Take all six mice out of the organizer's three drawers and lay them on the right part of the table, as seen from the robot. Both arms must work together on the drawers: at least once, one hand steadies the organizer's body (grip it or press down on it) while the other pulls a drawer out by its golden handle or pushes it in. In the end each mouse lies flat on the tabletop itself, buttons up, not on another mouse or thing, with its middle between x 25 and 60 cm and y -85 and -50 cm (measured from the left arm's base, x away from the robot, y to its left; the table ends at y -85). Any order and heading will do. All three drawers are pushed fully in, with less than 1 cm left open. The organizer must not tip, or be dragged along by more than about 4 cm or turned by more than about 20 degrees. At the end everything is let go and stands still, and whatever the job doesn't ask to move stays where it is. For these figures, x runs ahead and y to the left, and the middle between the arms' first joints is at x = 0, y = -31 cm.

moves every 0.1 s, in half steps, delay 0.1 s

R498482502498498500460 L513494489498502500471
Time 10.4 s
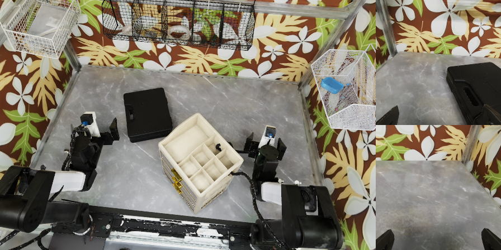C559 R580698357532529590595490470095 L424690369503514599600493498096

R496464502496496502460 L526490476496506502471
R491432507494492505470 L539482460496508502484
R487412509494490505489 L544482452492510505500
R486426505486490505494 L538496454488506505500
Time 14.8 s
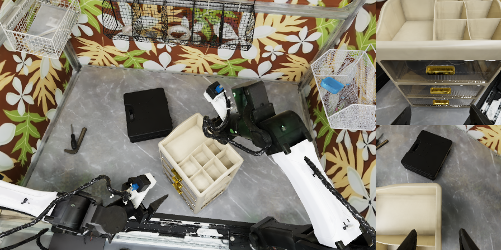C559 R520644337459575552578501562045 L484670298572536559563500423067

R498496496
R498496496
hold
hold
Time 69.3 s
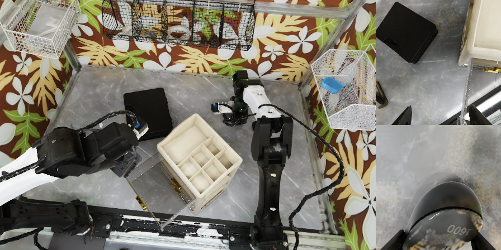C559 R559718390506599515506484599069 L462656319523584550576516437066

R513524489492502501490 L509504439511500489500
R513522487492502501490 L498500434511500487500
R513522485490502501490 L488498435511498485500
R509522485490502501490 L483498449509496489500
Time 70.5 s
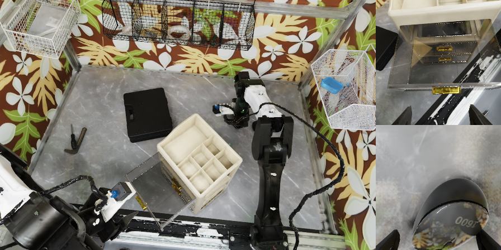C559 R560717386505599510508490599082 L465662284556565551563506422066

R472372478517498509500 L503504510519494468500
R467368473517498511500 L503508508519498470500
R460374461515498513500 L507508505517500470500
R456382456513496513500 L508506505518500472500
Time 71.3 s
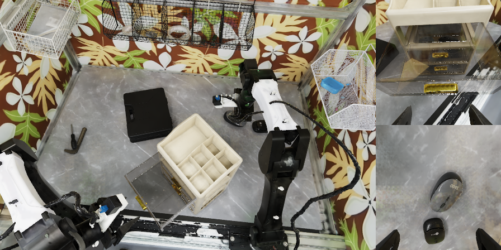C559 R555691379498598520508481598082 L466669282568547556563501422066

R473434472511498507500 L503498508513500485500
R474432474511498507500 L503498508513500487500
R476436478511498507500 L503494508513500487500
R478444480511498507500 L503494508513500489500
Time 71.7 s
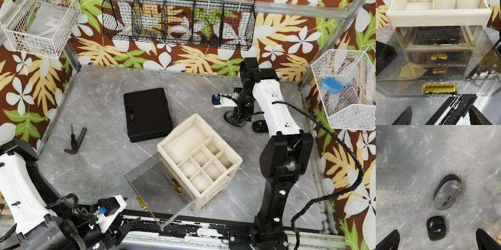C559 R553687376496598521508480598082 L466670282571543556563499422066

R478446482511498507500 L501494508511500491500
R478446484511498507500 L501494508511500491500
R478444484511498507500 L501496508511502491500
R480446484510498505500 L501496508511502493500
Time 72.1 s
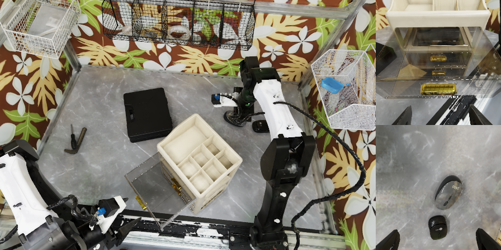C559 R551684374494598521508479597082 L467671282572540557563498422066

R483448487510498505500 L501494508511502493500
R483450489512498505500 L501490508514500495500
R485454493512498505500 L499492508514500497500
R485454493512498505500 L499492508514500497500
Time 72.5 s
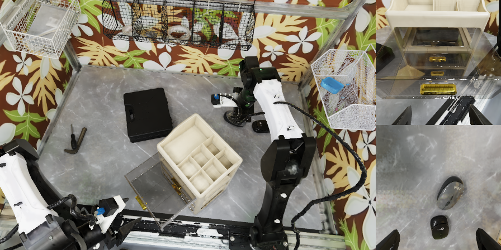C559 R551683373494598521508480598082 L467671282573539556562496422066

R485458493510498503500 L497492508512500497500
R487460493510498503500 L497492508512500499500
R488464495510498503500 L497494508508500499500
R494474499506500503500 L499498506506500501500
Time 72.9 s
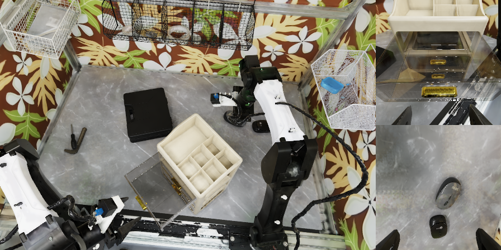C559 R550680373493597524508477597082 L467670283574536557562498422066

R498490500
hold
R500504504
R500504504
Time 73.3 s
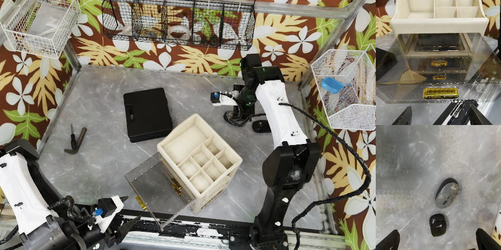C559 R549677372492596525508475597082 L467670283574535558562499422066

R500504504
R500504504
R500504504
R500506502
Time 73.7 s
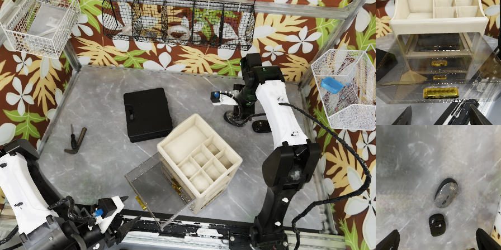C559 R549677372492596526508475596082 L467670284574535558562500421066

R500508502
R500510502
R500508500
R502504500
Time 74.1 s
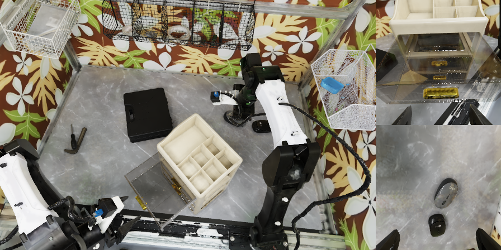C559 R549677372492596525508475597082 L467670284574535558562500421066

hold
hold
R491476485504498502500 L504504502
R481450472508496505500 L510506505498498500500
R472428458511496509500 L515506509
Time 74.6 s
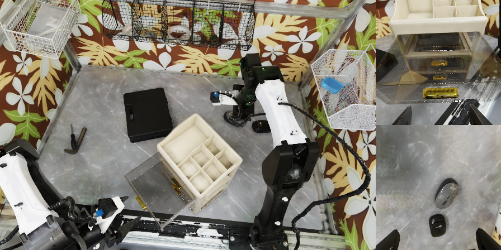C559 R549678372492597525508476597082 L467670284573535558562501421066

R465406449515496511500 L519504508
R463394445517496513500 L520502502
R465396445517496513500 L522502500
R465402445517496513500 L522500498
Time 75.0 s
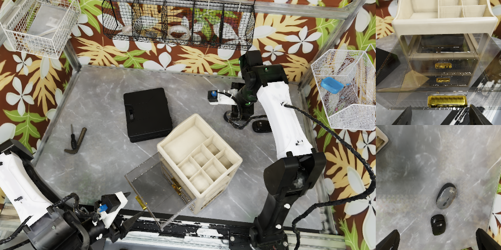C559 R544667366487595530507471595082 L468671287572535560564501423066

R465408445515496513500 L522500498
R465410445515496513500 L522500498
R461412445515496513500 L524500500
R459416441517496513500 L526500500
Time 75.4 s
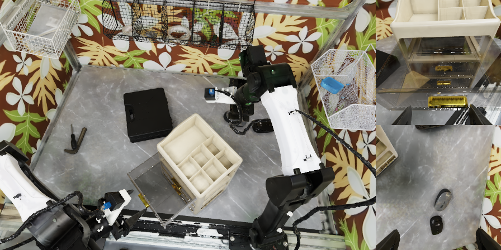C559 R538654360481591536506465593082 L470671289572534560564502423066

R457418442517496513500 L526500500
R451426440515496515500 L530500503
R445434441513496515500 L535500507496504498500
R441444441511496513500 L539496509496504496500
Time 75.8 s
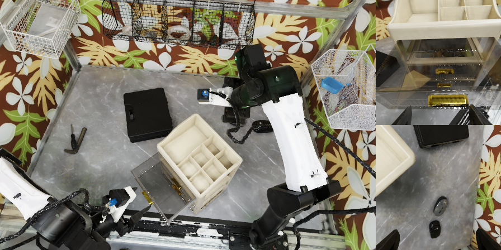C559 R529644352474587541504459591082 L473672291571535561564502423066

R438458439507500511500 L541494512496506496500
R441468441505504508500 L545494514498506496500
R443476443503506506500 L548492516498508496500
R447482448500508504500 L556492523498508496500
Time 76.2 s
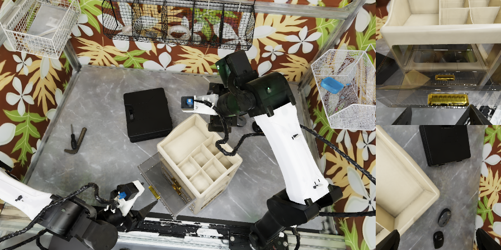C559 R517640342468586539501459591082 L477672295570536561565501424066

R452484454500510504500 L567492530498508496500
R473486472502512504500 L569492532500508496500
R493492491502512502500 L567492530501508494500
R507494505504512500500 L560488525499510492500
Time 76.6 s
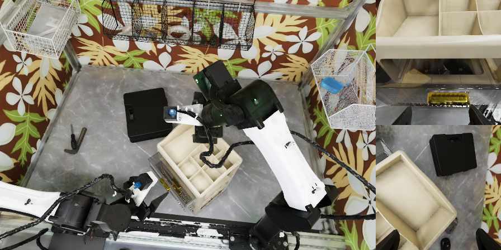C559 R507639334466586537502461592082 L485673301569538561566503425066

R509492507506508499500 L556482521499510490500
R507492507506506499500 L552478515499508488500
R507492507506504499500 L549468510499508484500
R505492506506504501500 L547462508498508480500
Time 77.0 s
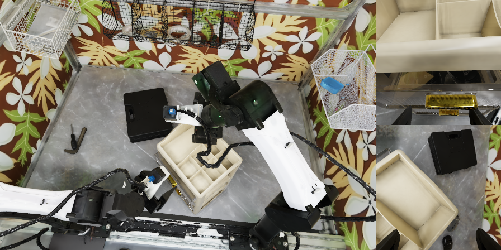C559 R508639334468587538505461592082 L490677306567542561565507424066

R503492506 L545456508498508480500
R500492504 L538452503498506478500
R500492502 L534452499498506480500
R500494500 L530452495498506480500
